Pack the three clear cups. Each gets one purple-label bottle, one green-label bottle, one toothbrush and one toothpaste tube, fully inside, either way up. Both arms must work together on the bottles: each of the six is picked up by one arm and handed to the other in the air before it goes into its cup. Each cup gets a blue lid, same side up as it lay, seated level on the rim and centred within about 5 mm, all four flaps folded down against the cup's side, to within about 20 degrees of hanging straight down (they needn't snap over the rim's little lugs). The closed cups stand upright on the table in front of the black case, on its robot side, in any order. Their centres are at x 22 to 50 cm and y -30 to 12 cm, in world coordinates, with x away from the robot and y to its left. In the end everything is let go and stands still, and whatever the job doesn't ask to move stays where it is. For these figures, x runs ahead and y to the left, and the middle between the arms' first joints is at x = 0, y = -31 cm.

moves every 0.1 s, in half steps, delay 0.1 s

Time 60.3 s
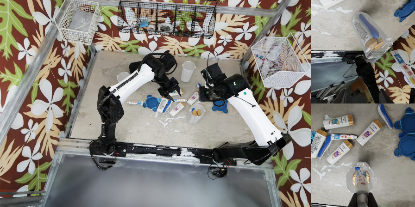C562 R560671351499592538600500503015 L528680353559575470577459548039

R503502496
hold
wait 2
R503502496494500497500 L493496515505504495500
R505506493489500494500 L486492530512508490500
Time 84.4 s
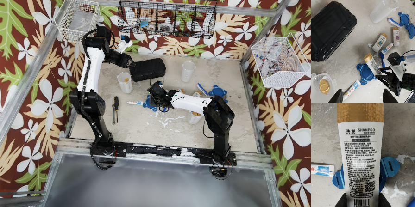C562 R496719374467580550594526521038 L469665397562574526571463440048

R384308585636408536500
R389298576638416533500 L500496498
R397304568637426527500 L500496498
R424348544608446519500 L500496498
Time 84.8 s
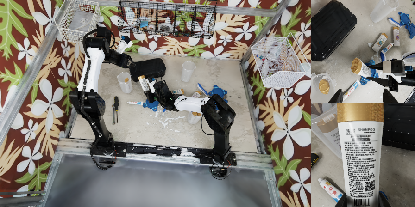C562 R484707387436544563573510567038 L469665397561574526571462440048

R446378526581464516500 L498496498
R460386508556478517500 L498496498
R469384502541484520500 L498496498
R473388501531490520500 L500496498
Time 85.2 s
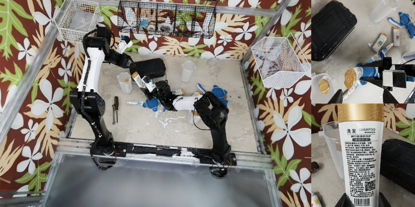C562 R480705390427529562563492577038 L469665397561574526571462440048

R478396500523492519500 L500496498
R482404501519494518500
R482406501519494518500
R484412501517496518500
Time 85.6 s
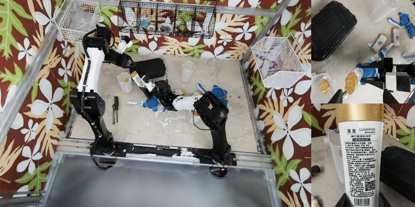C562 R479702390426526562561490578038 L469664396562574526571463440048

R490426498513498515500
R496444497508498510500
R500460498505500507500
R500476498
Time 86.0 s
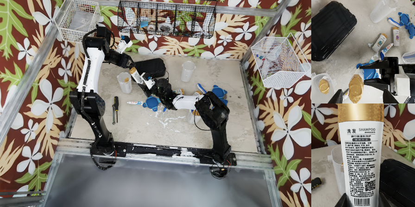C562 R477693391423517562561489578038 L469664396562574526571463440048

R500494498
R502508500
R502510500
R502510500
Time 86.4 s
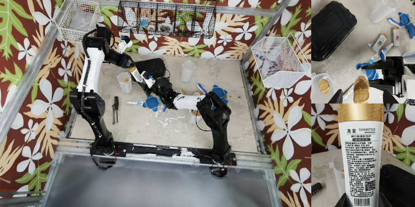C562 R477691391423515562561489578038 L469664396562574526571463440048

R502510500
R502510500
R502510500
R502510500
R502510500
R500510500
R500508500 L502506502502498500500
R500508500 L503512507504498501500
R500506500 L509528504
R500506500 L516542501
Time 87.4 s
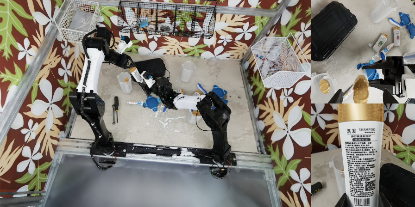C562 R477692391423516562561489578038 L469665396561574527571464440048

R500504500 L518544499
R500504500 L516534501
R500504500 L509518506504498499495
L507508507502498498495
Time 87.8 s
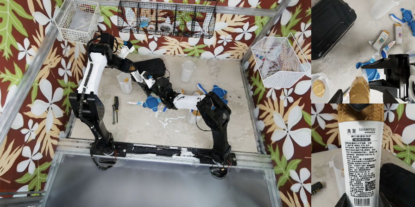C562 R477692391423516562561489578038 L471671394561575526571463440047

L505504507502498498491
L503506505500498498491
L504506503500500500491
L504508501500500500491
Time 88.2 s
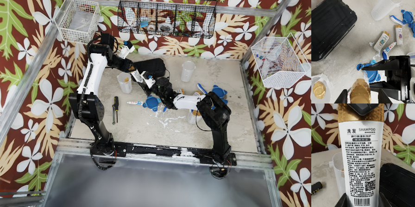C562 R477692391423516562561489578038 L471671395561574528571464440034

L504506501500500500491
L504506501498500500491
L505502497498500498491
L505500497498500498491
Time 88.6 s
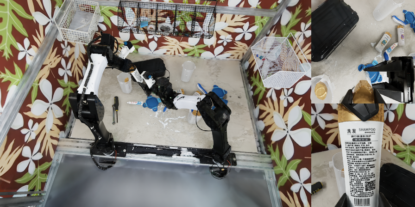C562 R477692391423516562561489578038 L471672396560575529572465440024

L505500497498500498495
L505500497498502498495
L505500497498502498495
L505500497498502498506
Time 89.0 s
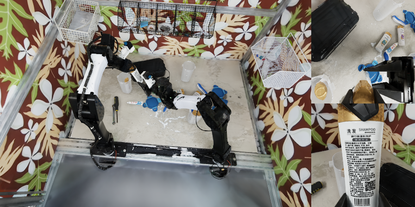C562 R477692391423517562561489578038 L471672396560574529572465440024

L505500497
L505500497
L505500497
R500504500500500500522 L505500497
R500504500500500500522 L505500497
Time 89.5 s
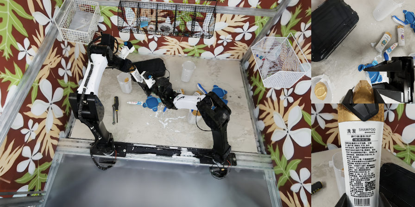C562 R477692391423516562561489578045 L471672395561574528572464440024

R500506500500500500514
R500508500 L491500504
R512510492 L489500506
R521512484494500497500 L493500505
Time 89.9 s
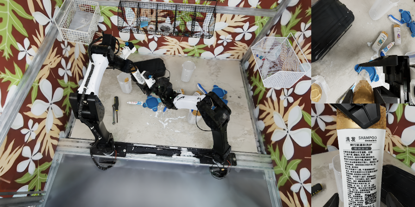C562 R477691391423515562561489578059 L473672394562574526570463439024

R545520468482506497500 L493502505500496502500
R564510453474510499500 L491504504
R577500448453526503500 L476500510500488510500
R583504451436540506500 L461496513501480516500
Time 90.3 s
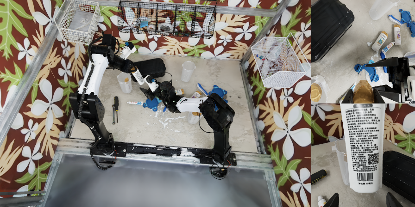C562 R484697386425523562563495577059 L472672394562574526570463440024

R586530456412558503495 L430484525502464531500
R587568450393570497495 L404466534508450540500
R591596440382582489491 L385458545514444552500
R596600435379590483491 L375468545515444560500
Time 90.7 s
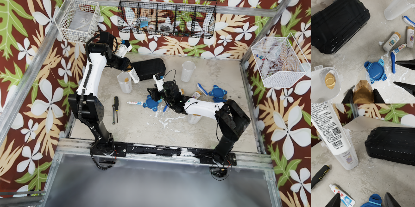C562 R495696380441545567580524555054 L465670397549580535582472450024

R606594427385598472491 L395482537512456553500
R616594419387602462495 L417492531510466545500
R619604413393600451500 L445502522506478530500
R625614404395594443500 L466500516504486519500
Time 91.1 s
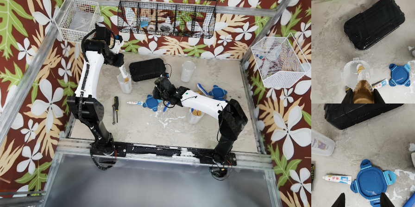C562 R504705375474582550594534492044 L452667401522586546594494466024

R610594413417572445500 L479498514504492513500
R593562430440552454500 L483498513504494509500
R568532444462530466500 L485498513502494509500
R552512461476516477500 L487496514502494509500
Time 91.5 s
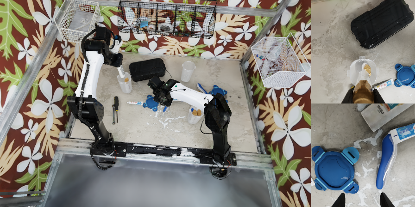C562 R512716367501597526590510459044 L451667402519586547594496467024

R538506471483508482500 L488498512503494507500
R533506476487504485500 L489498512503496507500
R527506479488504488500 L494498509
R526506481488502488500 L497498507
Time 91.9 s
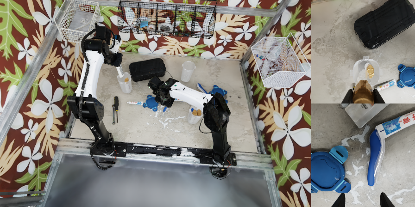C562 R514716366504597523589507456044 L450667402516587547595499469024

R523506484490502490500 L499498504
R519506487492500490500
R512506488493500493500
R505504493
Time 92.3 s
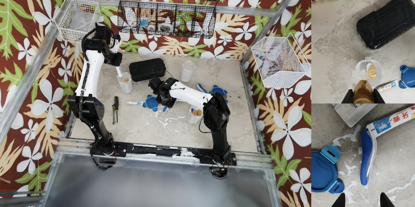C562 R517716364509598519589501455044 L449667403515587548595500470024

R503502496
hold
hold
hold
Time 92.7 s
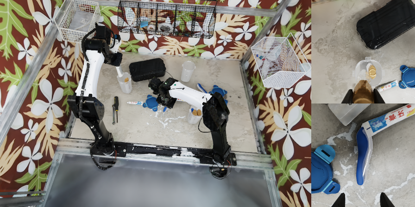C562 R517717364510598518589499455044 L449667403515587548595500470024

R495506505504502503500 L503502505502498498500
R494514509503502505500 L503508507504496499500
R495536513505506505500 L503522505504494499500
R499558516504508503500 L500538498502494498500
R506574513502508500500 L500536492
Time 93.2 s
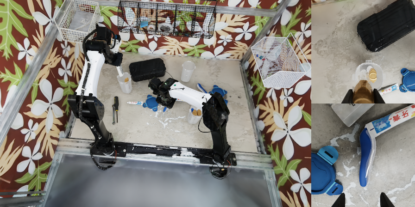C562 R517718364508598519589502454044 L449670405515586548596500471024

R505578515502506500500 L499522494
R504564511 L498506498506498499500
R500548508502502502500 L496502499
R498532508 L494500497
